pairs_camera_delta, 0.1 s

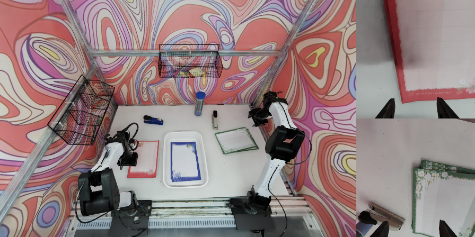R 477 19 946, -8 39 92, 25 90 -36, 59. L -271 264 843, 1 62 79, 100 2 -2, 48. Camera 882, 0 -64 -77

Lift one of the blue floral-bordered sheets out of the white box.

R: position x=+0 y=+0 z=+0 rotation rx=+0.0 ry=+0.0 rz=-0.1 | L: position x=+30 y=-7 z=-19 rotation rx=-1.6 ry=-1.1 rz=-1.4 grip=+10
